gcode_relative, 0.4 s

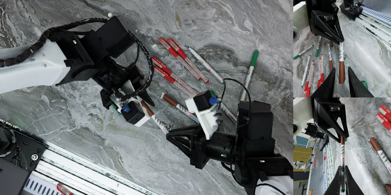R 179 -60 76, -15 85 -50, 63 -30 -71, 9. L 212 25 77, -20 -76 -62, -86 43 -26, 28. Camera 145 -10 746, 13 6 -99, 41 -91 0

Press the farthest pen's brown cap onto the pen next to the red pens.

T1 G91 G1 X0.0 Y0.0 Z0.0 A0.0 B0.0 C0.0 S0.0
T2 G91 G1 X9.0 Y19.7 Z12.9 A0.0 B0.0 C0.5 S29.5
